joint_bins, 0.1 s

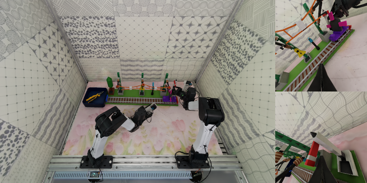R joints -6 118 58 49 -28 38, 540 -275 132, 91 39 -17, 17 -71 -69, 0. L joints -50 118 49 57 -20 29, 374 -49 97, 85 -48 -21, -51 -68 -52, 0. Camera -135 44 878, 64 0 -76, 0 -100 0

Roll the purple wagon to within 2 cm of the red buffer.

128 128 128 128 128 128 0 128 128 128 128 128 128 0
